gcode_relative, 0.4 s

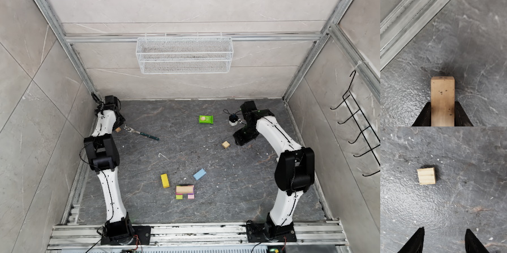R 397 -222 102, 13 8 -99, 53 -85 0, 48. L 544 452 29, 27 29 -92, 71 -70 -1, 23. Camera -86 39 964, 55 -1 -83, -2 -100 0

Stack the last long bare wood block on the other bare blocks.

T1 G91 G1 X0.0 Y0.0 Z0.0 A0.0 B0.0 C0.0 S48.7
T2 G91 G1 X-42.9 Y-44.4 Z53.9 A-0.2 B0.2 C-17.8 S3.8
